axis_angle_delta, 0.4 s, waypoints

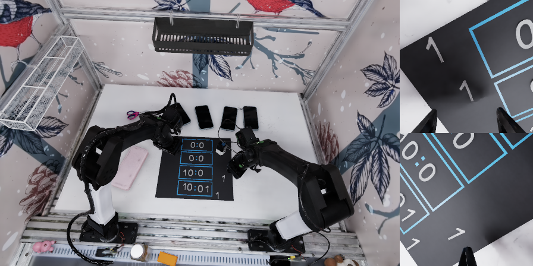R 252 -137 52, 6 37 -92, 79 -59 -18, 0. L 348 119 36, 15 -11 -98, -43 -90 4, 63. Camera -113 -13 872, 55 1 -83, 5 -100 2

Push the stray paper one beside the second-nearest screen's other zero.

right position: -3.5 0.4 0.2; rotation: -0.17 0.20 -0.97 23.5
left position: 1.5 0.3 0.6; rotation: 0.13 -0.83 -0.54 5.0; gripper: 6.4
